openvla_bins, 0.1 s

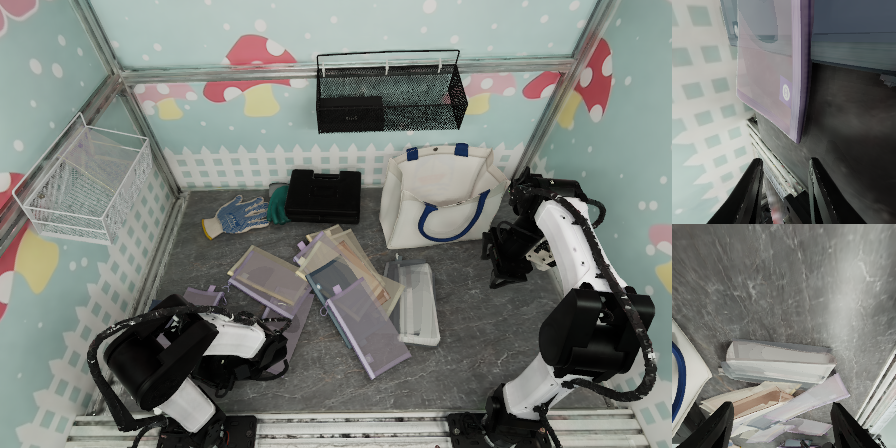R 345 103 809, -15 63 77, -3 77 -64, 69. L -323 334 827, -82 26 50, 55 60 58, 30. Camera 886, -1 -64 -77

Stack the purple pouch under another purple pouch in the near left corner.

128 128 128 128 128 128 194 128 128 128 128 128 127 84
